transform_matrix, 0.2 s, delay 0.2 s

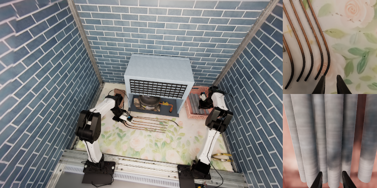R 477 -484 52, 13 2 -99, -2 -100 -2, 31. L 299 179 87, -17 -33 -93, -89 45 1, 19. Camera -92 29 906, 64 3 -77, 4 -100 0
right matrix: 0.991 -0.019 0.132 0.477 -0.021 -1.000 0.017 -0.484 0.131 -0.019 -0.991 0.052; gripper: 0.031
left matrix: -0.414 -0.893 -0.175 0.299 -0.828 0.450 -0.335 0.179 0.377 0.006 -0.926 0.087; gripper: 0.019

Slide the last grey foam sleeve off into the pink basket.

right matrix: 0.986 -0.010 0.165 0.462 -0.011 -1.000 0.006 -0.479 0.165 -0.008 -0.986 0.128; gripper: 0.032
left matrix: -0.414 -0.893 -0.175 0.300 -0.828 0.450 -0.335 0.179 0.378 0.006 -0.926 0.087
